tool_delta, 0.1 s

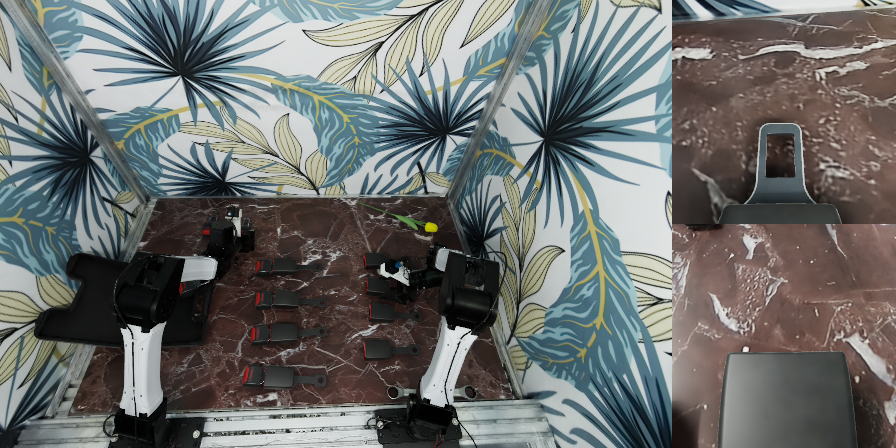R 177 873 439, -81 57 8, 10 0 100, 65. L -288 871 635, 6 51 86, 100 0 -7, 72. Camera 894, 3 79 61, 100 -4 0

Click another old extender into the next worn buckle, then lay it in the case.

R500500500500500500460 L500500500500500500460
